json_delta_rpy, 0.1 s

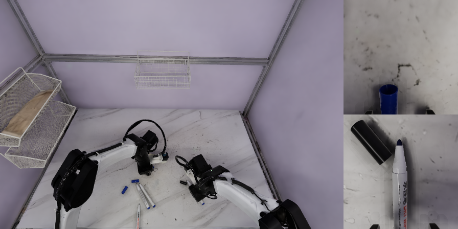R 222 -188 32, 14 9 -99, 53 -85 0, 40. L 337 47 14, 1 -12 -99, -97 -25 2, 40. Camera -43 -49 823, 68 -3 -73, -1 -100 2

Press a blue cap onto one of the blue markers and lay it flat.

{"right": {"position": {"x": -0.4, "y": -0.3, "z": -2.2}, "grip": 0.44}, "left": {"position": {"x": -0.6, "y": 0.3, "z": -1.5}, "rotation": {"roll": -0.1, "pitch": 0.2, "yaw": -0.1}, "grip": 0.44}}
